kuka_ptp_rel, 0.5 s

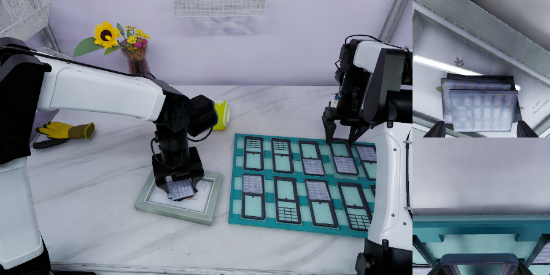R joints -9 142 126 -90 1 -4, 404 -376 38, -30 3 -95, -10 -100 0, 53. L joints -46 107 74 -56 0 -64, 231 60 46, 0 0 -100, 31 -95 0, 60. Camera -148 -32 558, 73 5 -68, 5 -100 -2

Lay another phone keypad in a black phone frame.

R: PTP_REL {A1 -0.07, A2 0.22, A3 -0.28, A4 0.51, A5 0.02, A6 -0.06}
R: GRIP(39.8)
L: PTP_REL {A1 0.26, A2 0.57, A3 -1.20, A4 1.74, A5 0.00, A6 0.24}
L: GRIP(59.8)
